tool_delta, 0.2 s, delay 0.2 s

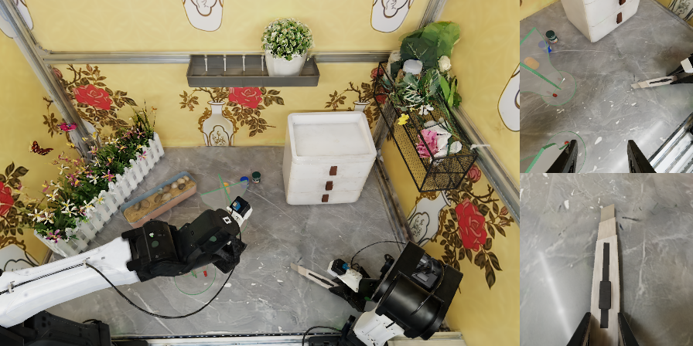R 223 881 313, -65 68 33, 46 1 89, 25. L -53 641 331, 41 74 53, 77 2 -63, 43. Camera 894, 0 76 64, 100 -1 0

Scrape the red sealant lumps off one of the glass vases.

R500500500500500500475 L448445477523484437501
